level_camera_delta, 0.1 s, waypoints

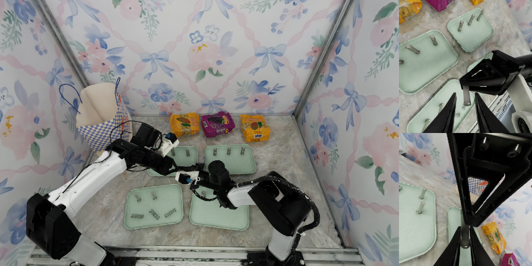R -105 724 416, -90 13 42, 25 -63 73, 16. L -127 688 408, 51 83 22, 74 -31 -59, 32. Camera 878, -3 76 64, 100 3 0

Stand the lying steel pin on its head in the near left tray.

R500498500460505520484 L504499506499501501501
